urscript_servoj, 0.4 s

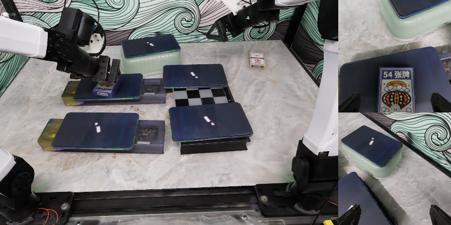R joints 2 111 85 -19 -36 -30, 504 -187 169, 56 61 -57, 73 -68 -1, 90. L joints -21 85 48 -12 -6 -7, 366 176 107, 65 -15 -74, -22 -97 0, 90. Camera -218 -13 508, 71 -1 -70, -3 -100 -2
servoj([0.0351, 1.9392, 1.4769, -0.3302, -0.6218, -0.5186]) # right
rq_move(2) # right
servoj([-0.3735, 1.4781, 0.8353, -0.2045, -0.1013, -0.1190]) # left
rq_move(1) # left

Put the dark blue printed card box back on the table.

servoj([-0.3739, 1.5140, 0.7971, -0.1383, -0.0980, -0.1216]) # left
